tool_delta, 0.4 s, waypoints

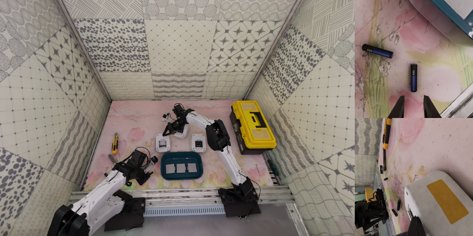R -70 839 496, -76 55 -35, 40 82 40, 0. L -161 856 238, 22 96 19, 67 -1 -75, 25. Camera 902, 2 80 61, 100 -2 0

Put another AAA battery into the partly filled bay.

R498509502497500501500 L511498500500506499501
